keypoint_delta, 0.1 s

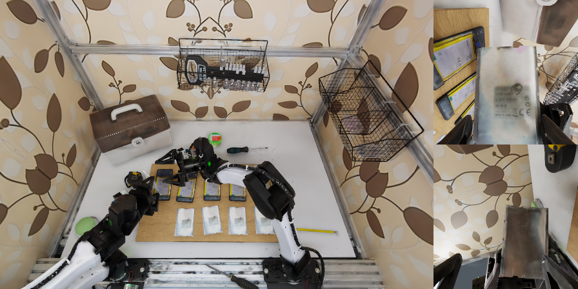R -199 716 425, -97 12 -19, 17 94 -30, 91. L -227 739 372, 25 36 90, -11 -91 40, 71. Camera 894, 1 79 61, 100 -1 0

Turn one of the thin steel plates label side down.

R500515498498495503500502494 L498489501500481499510475516
